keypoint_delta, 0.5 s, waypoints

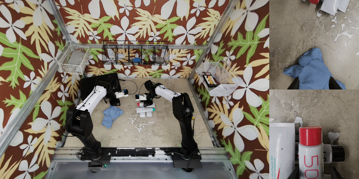R 94 835 511, -34 94 0, -1 0 100, 43. L -121 723 451, 32 94 11, 35 -1 -94, 43. Camera 886, 1 78 63, 100 -1 0

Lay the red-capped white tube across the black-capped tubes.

R539440480502500504502500496 L500500500498500504502499496
